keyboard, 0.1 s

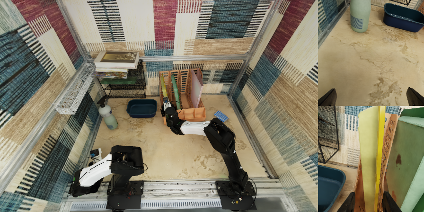R 38 701 648, -9 9 99, 98 -18 11, 38. L -315 763 290, 0 48 88, 98 -19 10, 92. Camera 882, -2 75 67, 100 3 0

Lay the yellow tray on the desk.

R> w2 x1 L> a1
